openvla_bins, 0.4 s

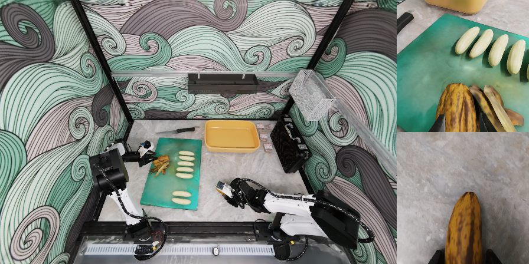R 147 325 869, -45 17 88, 45 -81 38, 39. L -253 140 933, 79 7 61, 40 70 -59, 30. Camera 892, 0 -65 -76

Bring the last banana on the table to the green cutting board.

128 128 128 130 130 130 88 128 128 128 128 128 128 84
